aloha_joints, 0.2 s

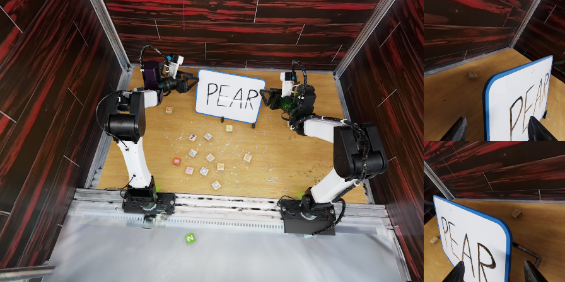R joints 10 95 45 35 -26 17, 441 -146 183, 77 59 -26, 48 -79 -38, 59. L joints 0 115 68 29 57 -8, 500 168 181, 52 -84 -18, -74 -54 39, 57. Camera -173 49 889, 46 3 -89, 5 -100 0
[0.003, 2.009, 1.191, 0.511, 0.997, -0.140, 0.60, 0.181, 1.656, 0.789, 0.607, -0.446, 0.300, 0.63]

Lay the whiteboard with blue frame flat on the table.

[-0.060, 2.066, 1.240, 0.557, 0.913, -0.188, 0.60, 0.223, 1.762, 0.896, 0.607, -0.381, 0.321, 0.63]
